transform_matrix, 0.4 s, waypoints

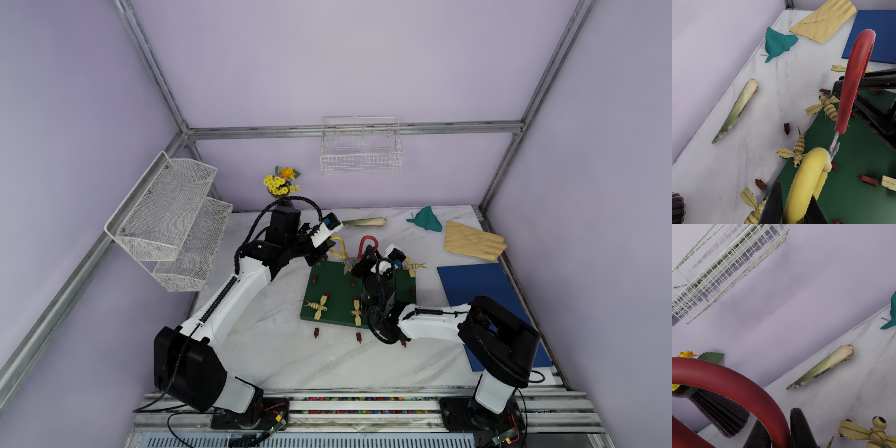R 377 -34 216, 100 -6 0, -5 -80 -60, 10. L 378 85 258, 51 -65 -56, -85 -48 -22, 11. Camera -103 47 884, 66 3 -75, 0 -100 -3
right matrix: -0.033 -0.050 0.998 0.377 -0.597 -0.800 -0.060 -0.034 0.802 -0.598 -0.003 0.216; gripper: 0.010
left matrix: 0.126 -0.851 0.510 0.378 -0.585 -0.479 -0.655 0.085 0.801 -0.216 -0.558 0.258; gripper: 0.011

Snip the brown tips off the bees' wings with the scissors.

right matrix: -0.012 0.009 1.000 0.355 -0.608 -0.794 0.000 -0.005 0.794 -0.608 0.015 0.225; gripper: 0.000
left matrix: 0.137 -0.842 0.522 0.349 -0.628 -0.481 -0.611 0.109 0.766 -0.244 -0.595 0.270; gripper: 0.000
